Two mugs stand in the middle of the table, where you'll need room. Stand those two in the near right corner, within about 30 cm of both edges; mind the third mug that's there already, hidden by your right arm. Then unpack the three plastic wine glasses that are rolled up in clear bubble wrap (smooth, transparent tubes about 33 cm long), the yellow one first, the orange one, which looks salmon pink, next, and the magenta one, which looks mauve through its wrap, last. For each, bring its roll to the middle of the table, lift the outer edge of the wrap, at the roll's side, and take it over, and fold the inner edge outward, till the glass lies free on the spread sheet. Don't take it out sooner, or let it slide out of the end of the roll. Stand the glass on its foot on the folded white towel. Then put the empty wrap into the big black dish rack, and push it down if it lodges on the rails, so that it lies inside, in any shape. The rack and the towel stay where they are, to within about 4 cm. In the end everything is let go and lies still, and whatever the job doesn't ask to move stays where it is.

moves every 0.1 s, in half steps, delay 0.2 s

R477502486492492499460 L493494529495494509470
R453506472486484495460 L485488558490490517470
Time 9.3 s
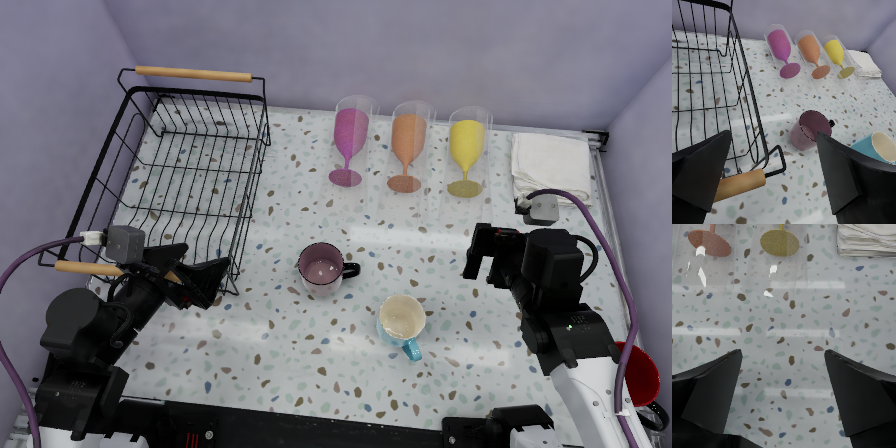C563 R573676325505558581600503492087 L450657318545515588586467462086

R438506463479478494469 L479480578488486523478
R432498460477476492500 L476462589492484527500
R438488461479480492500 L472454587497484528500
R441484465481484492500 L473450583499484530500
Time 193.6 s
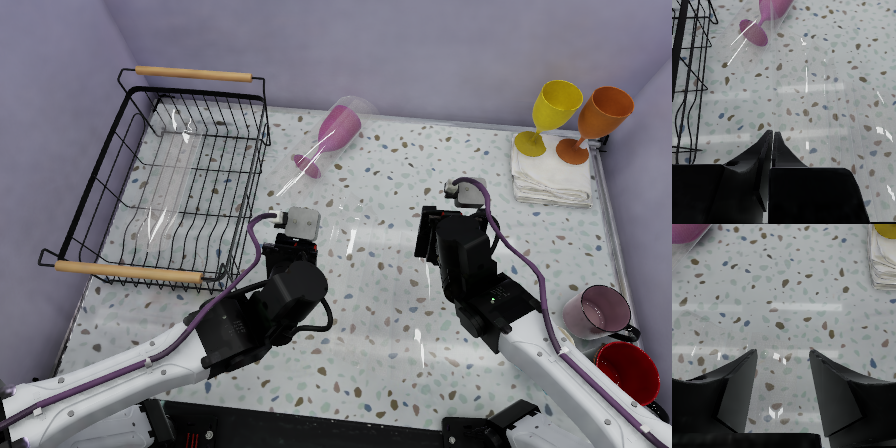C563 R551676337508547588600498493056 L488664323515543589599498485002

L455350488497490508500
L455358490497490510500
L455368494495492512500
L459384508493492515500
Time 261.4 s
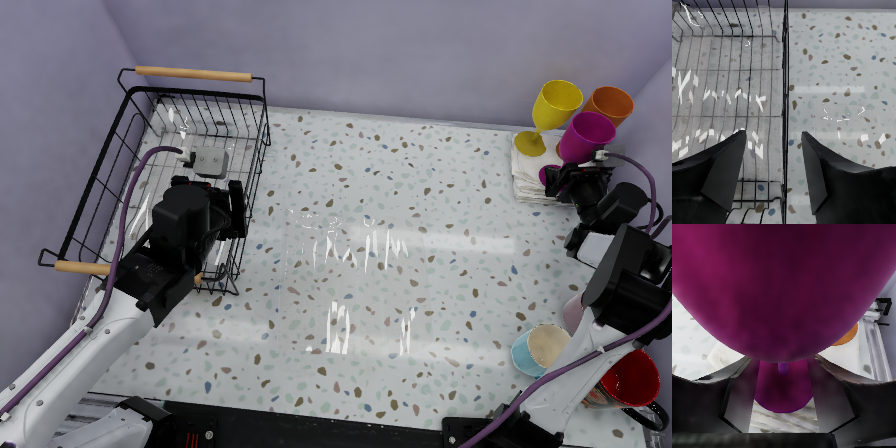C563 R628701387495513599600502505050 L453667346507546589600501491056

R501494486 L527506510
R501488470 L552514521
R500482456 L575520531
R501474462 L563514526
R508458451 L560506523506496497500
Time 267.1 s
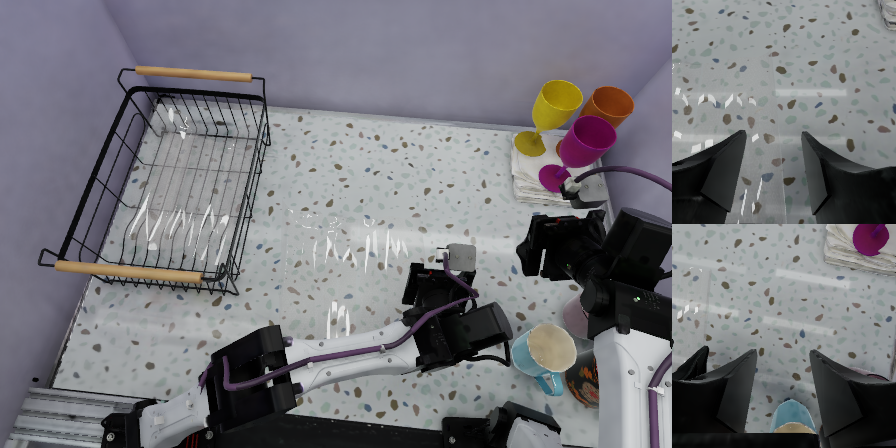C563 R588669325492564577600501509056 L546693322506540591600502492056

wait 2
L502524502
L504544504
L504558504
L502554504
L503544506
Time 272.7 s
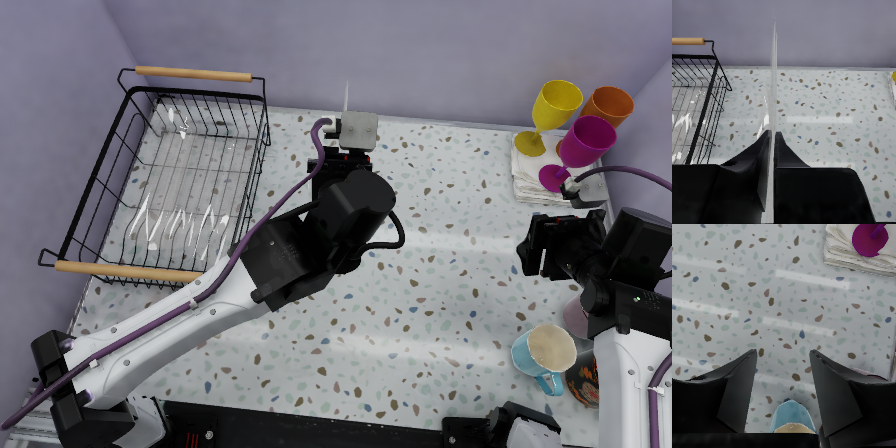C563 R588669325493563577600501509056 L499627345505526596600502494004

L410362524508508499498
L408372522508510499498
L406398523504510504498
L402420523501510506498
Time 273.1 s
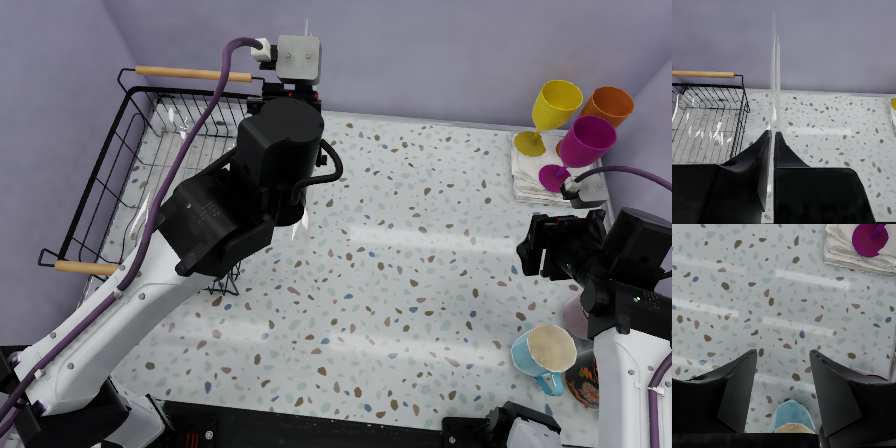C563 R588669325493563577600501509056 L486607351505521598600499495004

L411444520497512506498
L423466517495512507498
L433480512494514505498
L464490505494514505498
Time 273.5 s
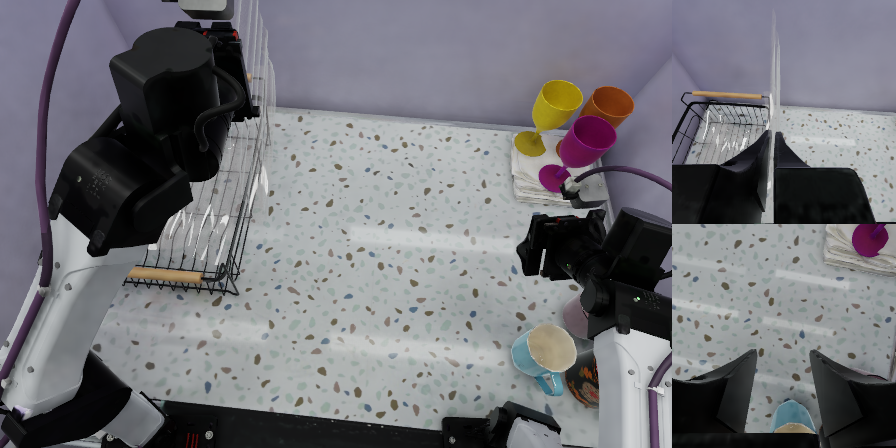C563 R588669325493563577600501509056 L467594356503519598600499497004

L460488506498514502498
L454482504500512500498
L434478508502512498498
L446474501504508498498
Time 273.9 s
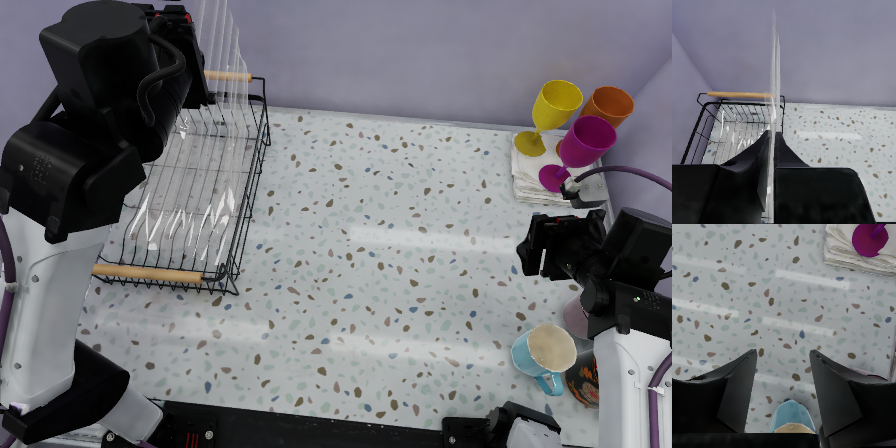C563 R588669325493563577600501509056 L458595358505523597600502494004

L447470497506510495498
L451470492508514495498
L435470494510514495498
L443468489510510497498
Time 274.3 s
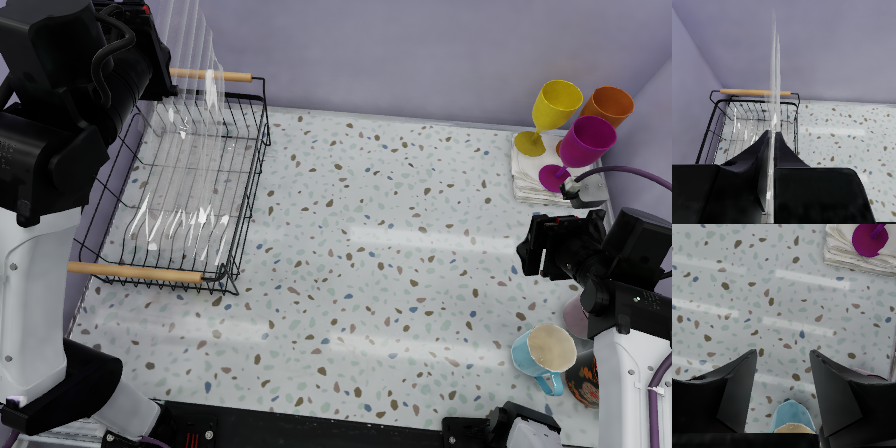C563 R588669325493563577600501509056 L444596362504526596600501495004

L451468486512512497498
L455468492514514497498
L442478497514514497498
L450472499514510497498
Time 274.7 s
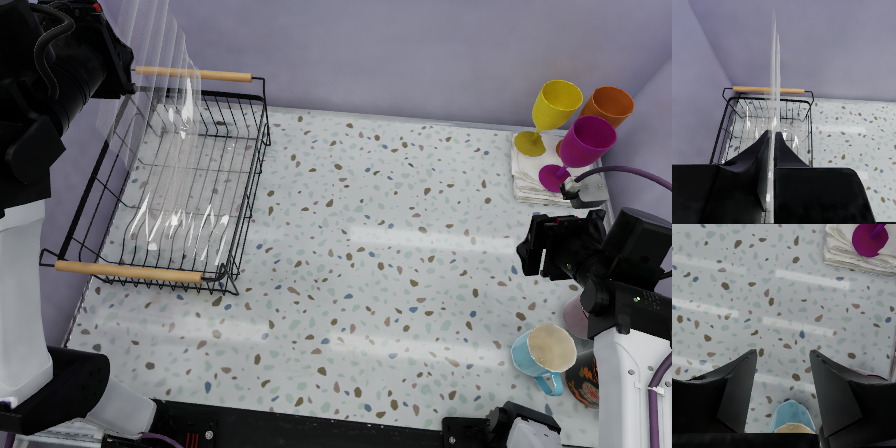C563 R588669325493563577600501509056 L434597361504528596600501495004

L454468500516512499498
L458462500518514498498
L442468503518514498498
L450470503516510501498
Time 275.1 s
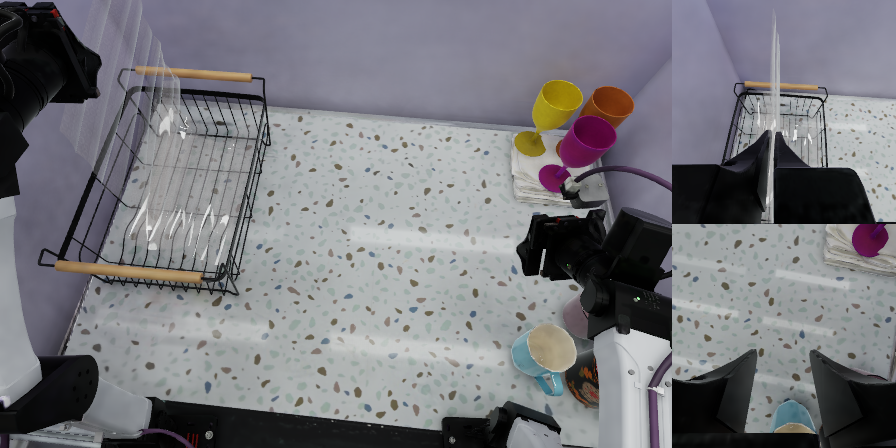C563 R588669325493563577600501509056 L420600363504528596600499496004

L460480504516514501498
L467488507516516503498
L463498511514514501498
L467512513510510503498
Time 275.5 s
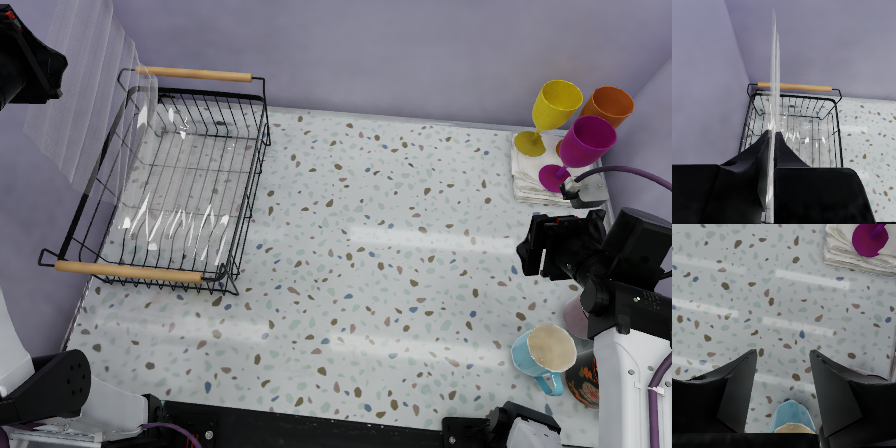C563 R588669325493563577600501509056 L411602364505528596600498496004

L487520515511512505498
L504532518507514505498
L508538517507512505498
L510534517509510505498
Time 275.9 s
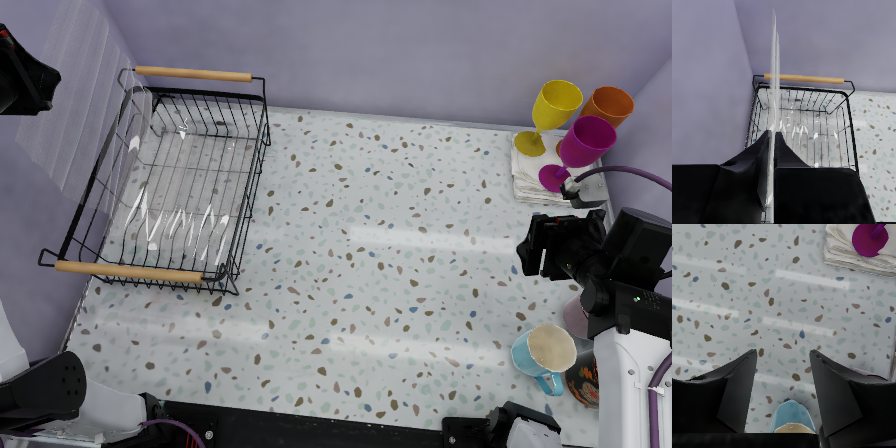C563 R588669325493563577600501509056 L404614366505534594600497495004

L512538517509508505498
L511512511512506505498
L519510512513506507498
L523512510515506507498
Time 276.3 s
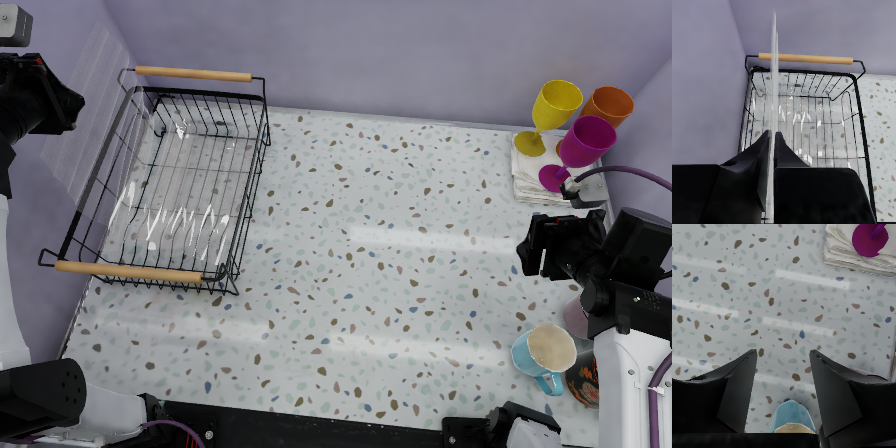C563 R588669325493563577600501509056 L404628368507540591600496494004

L529530509513504507498
L525516510512504505498
L525516514512502505498
L526516516515502507498
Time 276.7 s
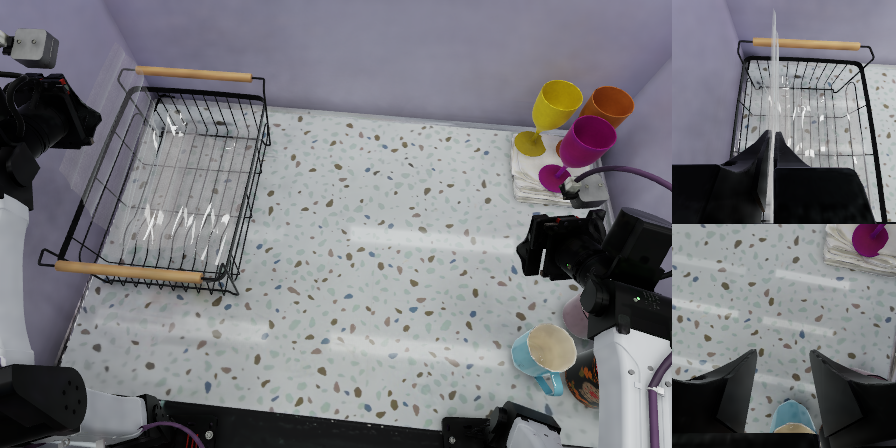C563 R588669325493563577600501509056 L406639369508544590600496493004

L533536513511502505498
L531522511511504505498
L529522511511502505498
L527522514512502505498
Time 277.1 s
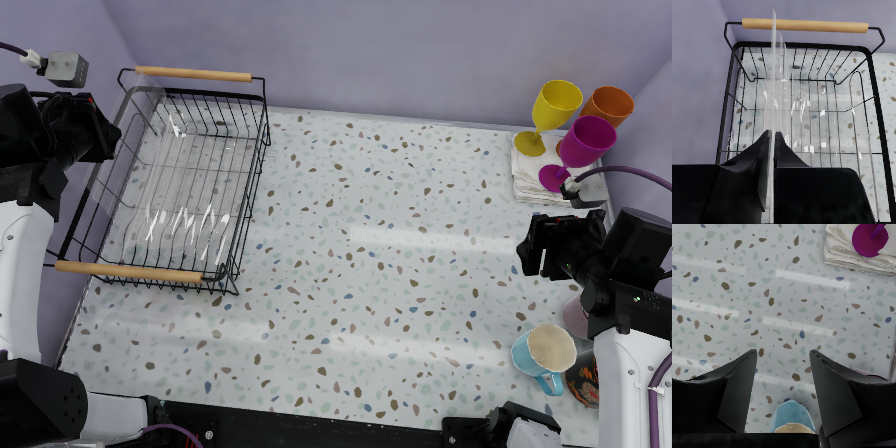C563 R588669325493563577600501509056 L409650369508547588600497492004

L533540513510502503498
L529524511510502503498
L529524513510500501498
L532528515510500501498
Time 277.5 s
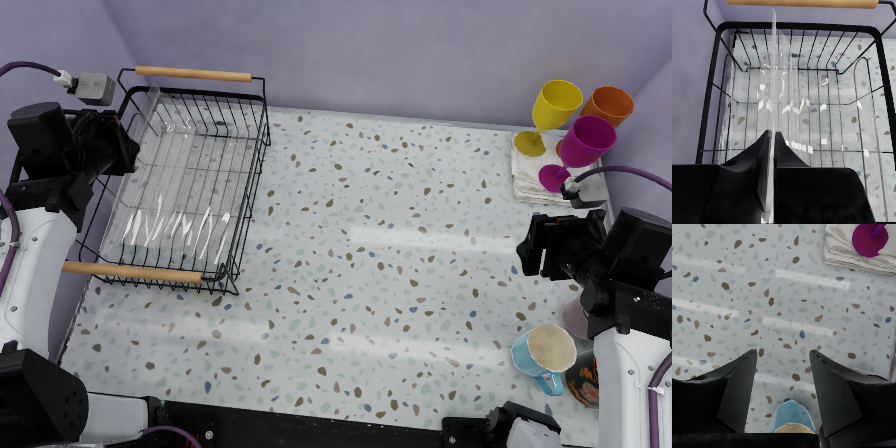C563 R588669325493563577600501509056 L413661370508549587600499492004

L537546515508500501498
L533536513506502499498
L532538515506500499498
L530544519506500499498
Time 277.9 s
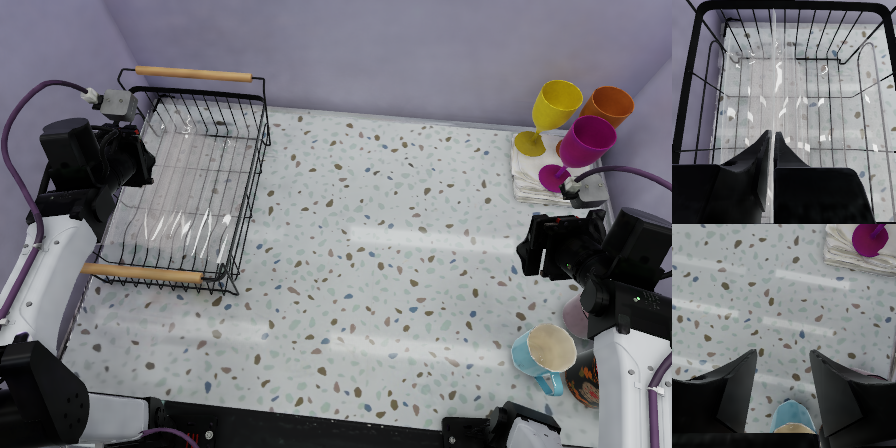C563 R588669325493563577600501509056 L417669369508551586600500491004

L536562519504500498498
L534556517
L531552513500500496498
L527538514
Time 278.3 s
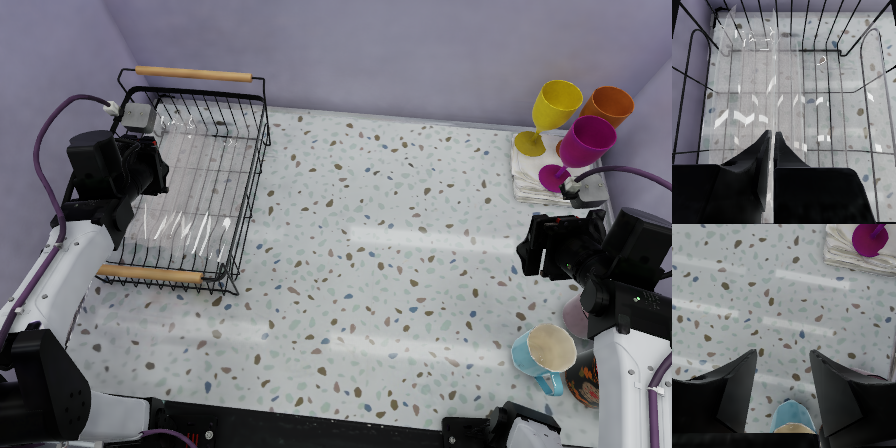C563 R588669325493563577600501509056 L420678370507552585600501491004

L527530514504500498498
L527530512
L525532508
L523530506
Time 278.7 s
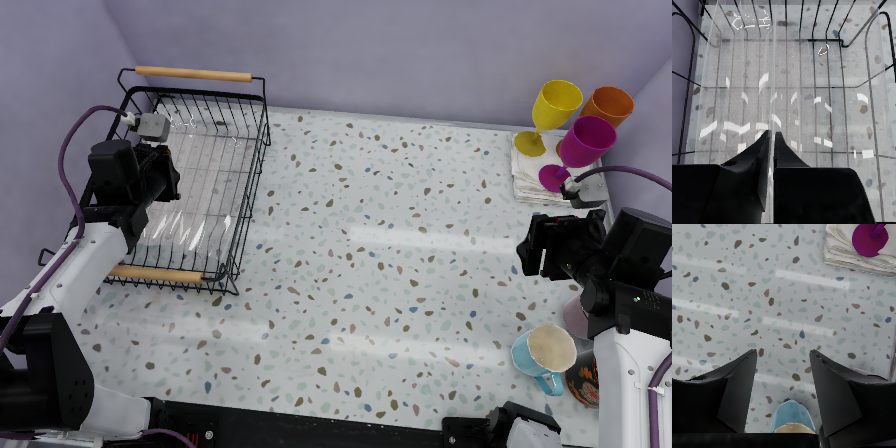C563 R588669325493563577600501509056 L422683371506552585600502491004

L522530502498500496498
L522532502495500494498
L524536500493500495498
L524540496493500495498
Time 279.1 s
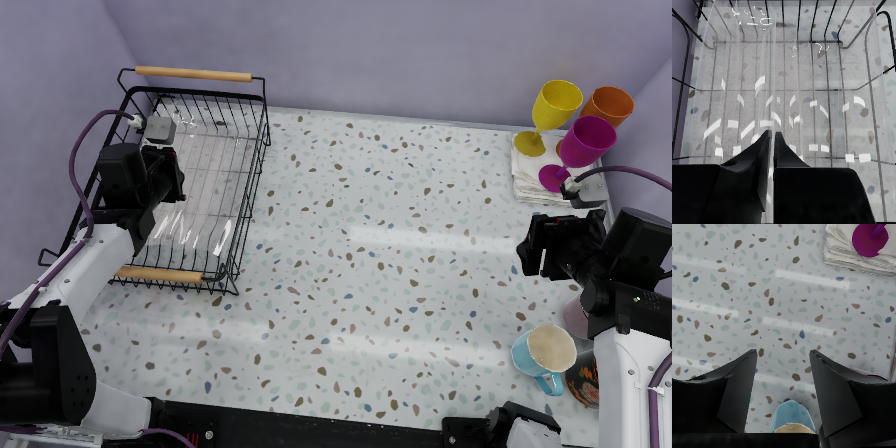C563 R588669325493563577600501509056 L423684372506551586600503492004

L522538494491502495498
L521536490491502495498
L519534490491502495498
L519534490491502495498
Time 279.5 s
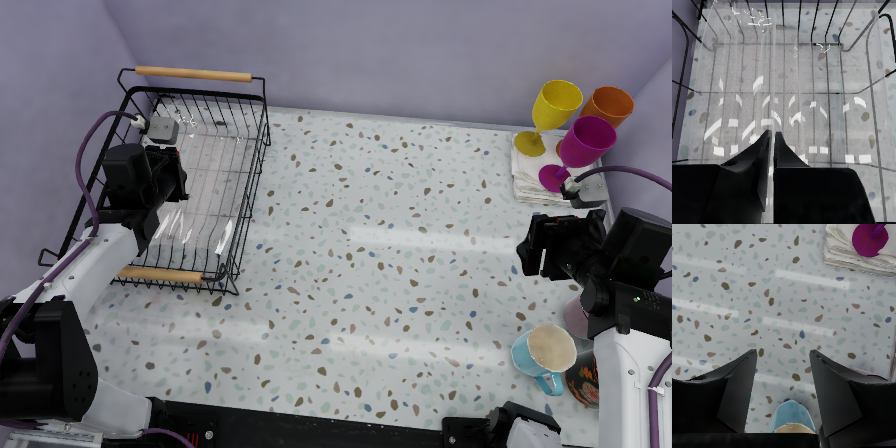C563 R588669325493563577600501509056 L424685373505550587600503493004

L519532490491502495498
L519532490489502495498
L517532488489502495498
L513528487490504497498
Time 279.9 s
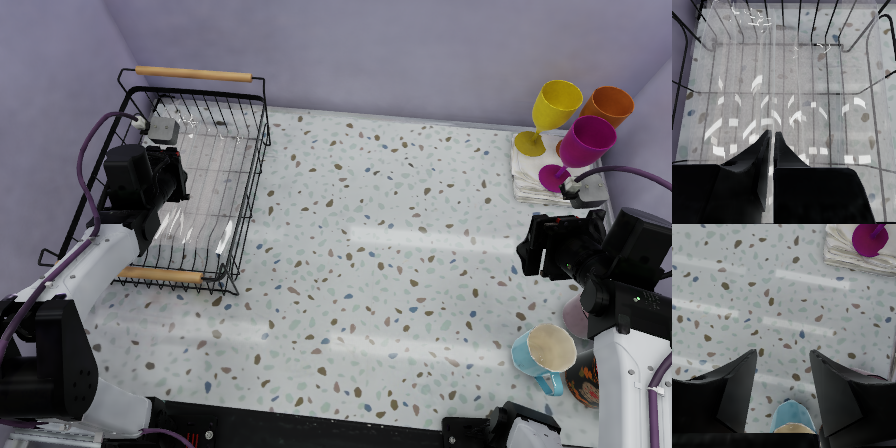C563 R588669325493563577600501509056 L424686373505549587600502493004

L511526487490504497498
L511524487490504497498
L511524487490504497498
L511524487490504497498
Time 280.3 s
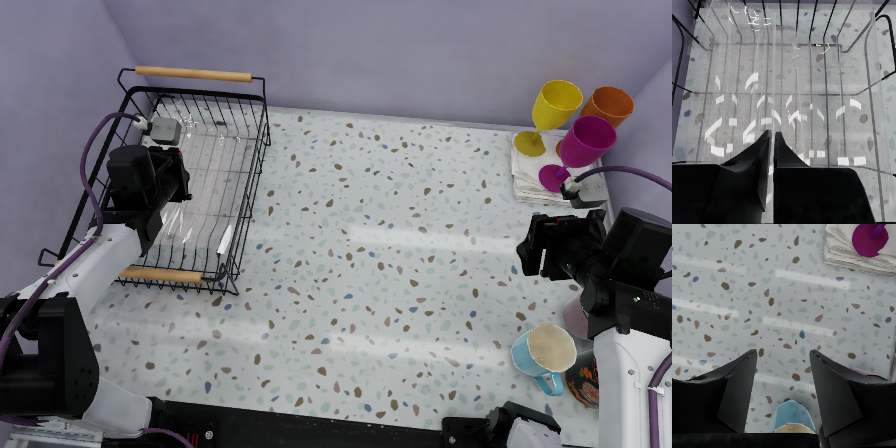C563 R588669325493563577600501509056 L425686373505549587600502493004

L509522487490504497498
L509522487490504497498
L509522487492504497498
L509522487492504497540
L509522487492504497540
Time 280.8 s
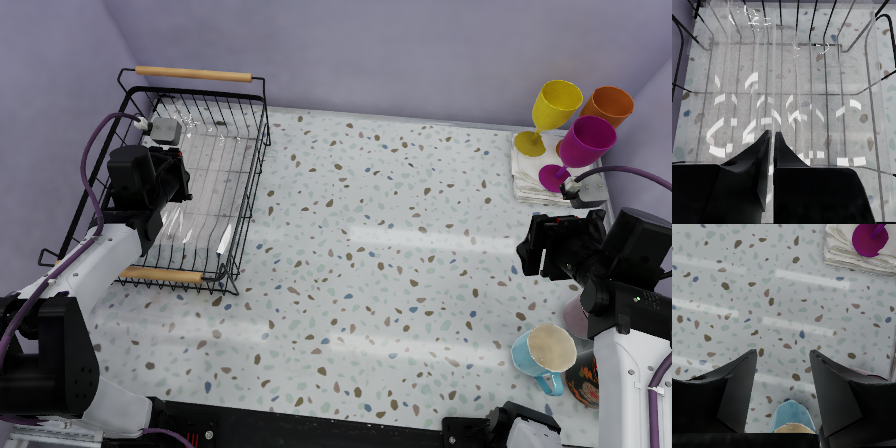C563 R588669325493563577600501509056 L425687373505550587600502493004

L507516489492502499540
L494486505504498502511
L487466513510496503506
L483466514510494503500
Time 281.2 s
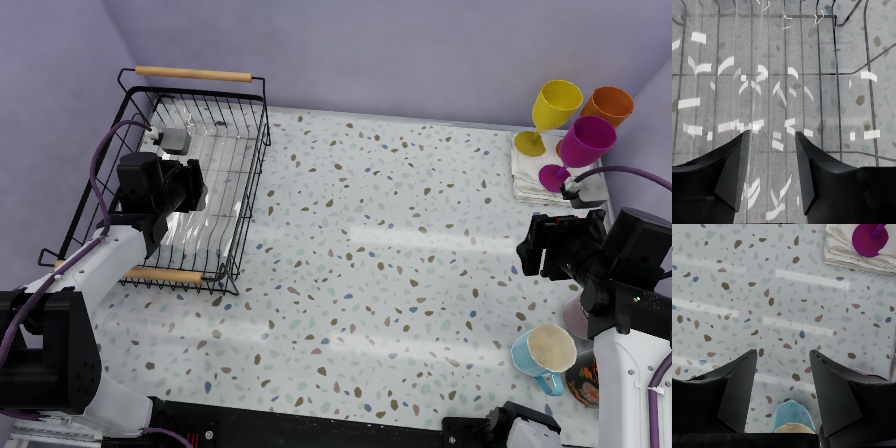C563 R588669325493563577600501509056 L428694370510557582599498489048

L483466514510494503500
L487468513510496503500
L489468513510496503500
L493422507510496503500
L498378500512498503500
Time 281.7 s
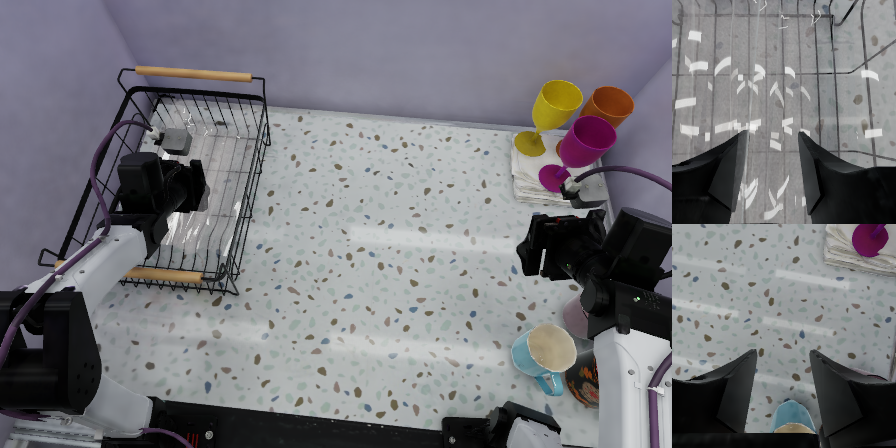C563 R588669325493563577600501509056 L428694370510557582599498489049

L506338495514498501500
L515318493516500501500
L532338475512502499500
L548368457506502499500
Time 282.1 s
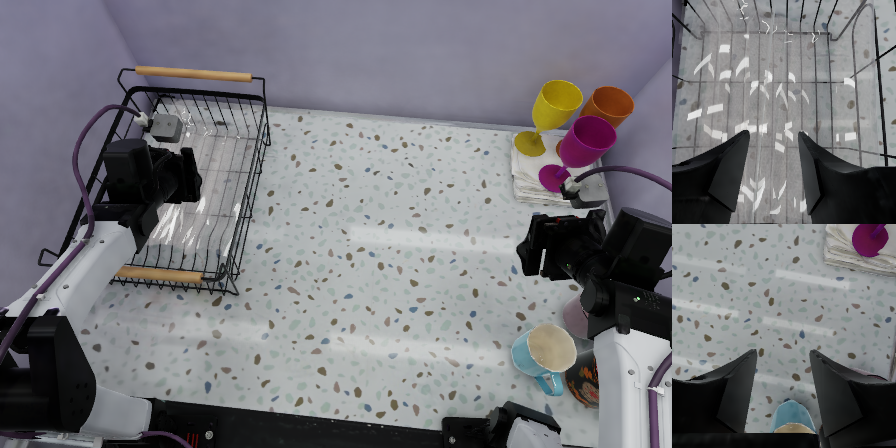C563 R588669325493563577600501509056 L427671369506552585600500492049

L569394437502504498500
L580398430502502498500
L556426451
L530452475
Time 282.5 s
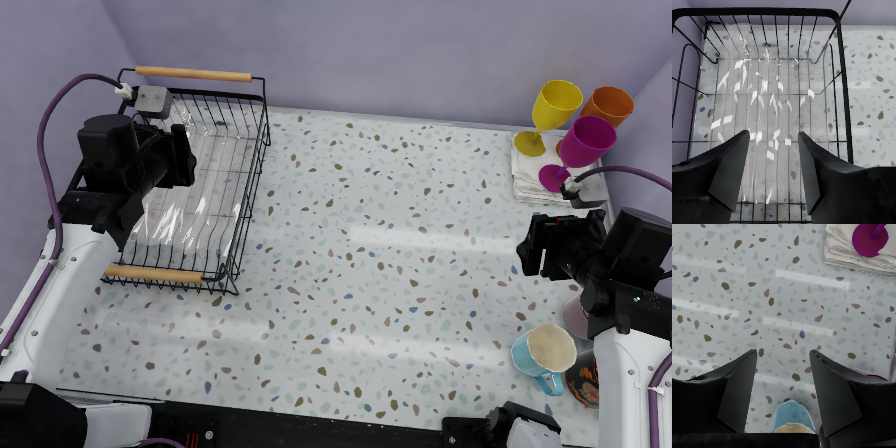C563 R588669325493563577600501509056 L437654360509551586599501490049

L506484495
L499498506
L503492512
L505488514508500497500
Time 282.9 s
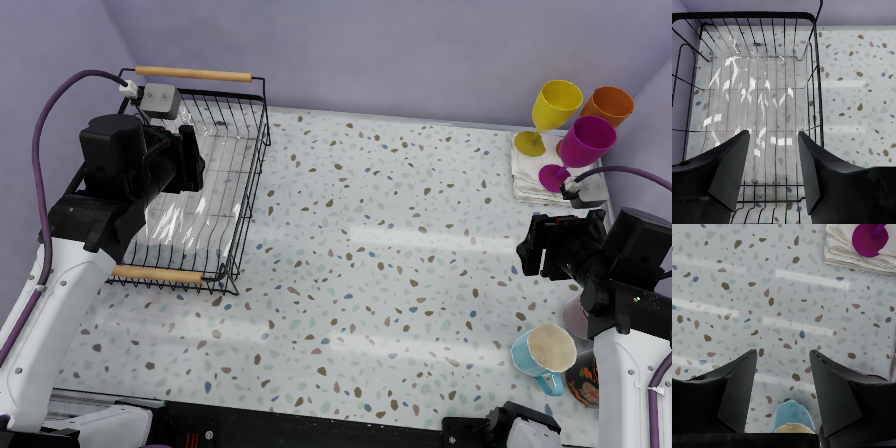C563 R588669325493563577600501509056 L439651357508552585600501491049

L505488514508500497500
L505488514508500499500
L505488514508502499500
L505492512
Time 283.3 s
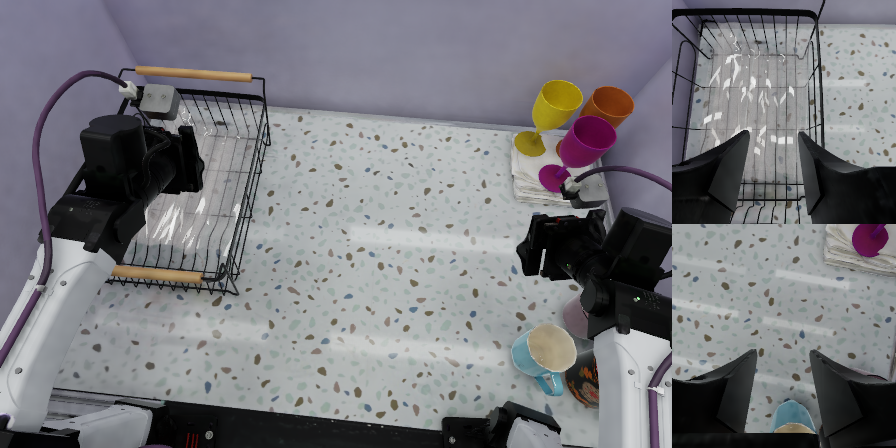C563 R588669325493563577600501509056 L439650357507551586600500491049

L503496508
L502500504
hold
L502506500
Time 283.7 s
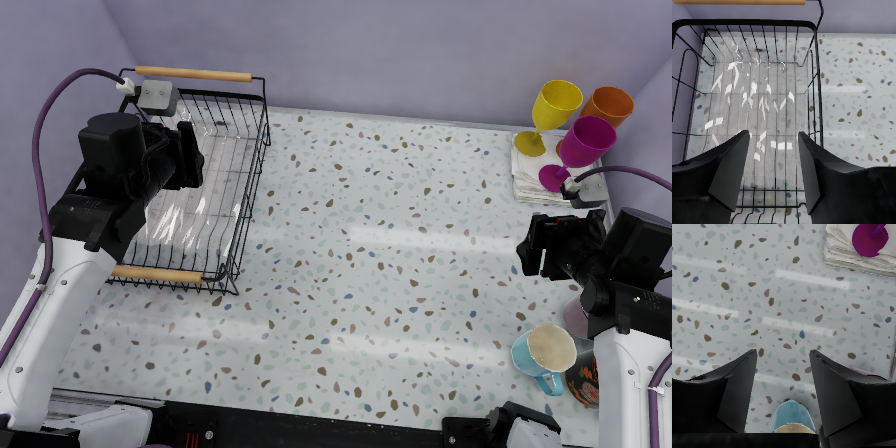C563 R588669325493563577600501509056 L439649359507548587600500491049

L502506498
L502506498
L500504498
L500504498
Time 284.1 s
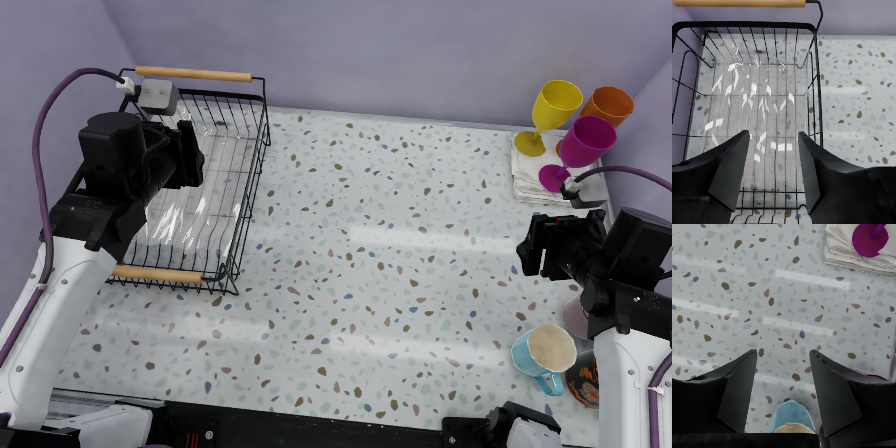C563 R588669325493563577600501509056 L439649359507548588600500491049

L500504498
L500504498
L500504498
L500504498
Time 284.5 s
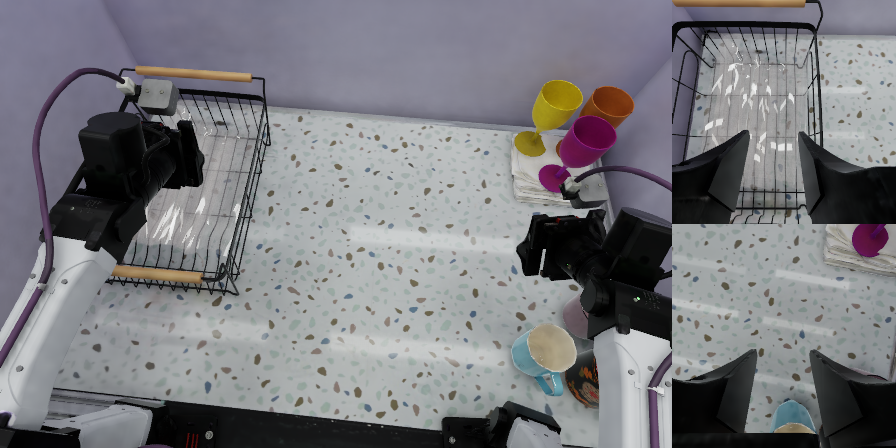C563 R588669325493563577600501509056 L439649359507548588600500491049

L502504498
L502504498
L502504498
L500504498
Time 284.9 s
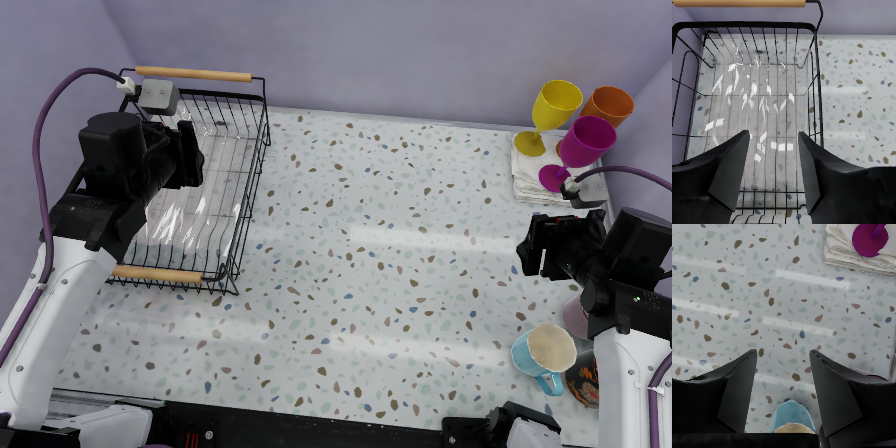C563 R588669325493563577600501509056 L439649359507548588600500491049

L498504498
L500504498
L500504498
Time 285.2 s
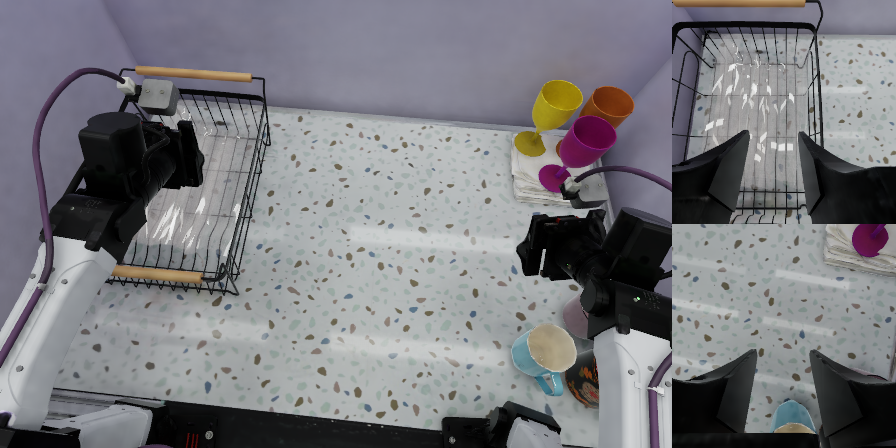C563 R588669325493563577600501509056 L439649359507548588600501491049

L502504498
L500504498
L500504498
L500504498
done
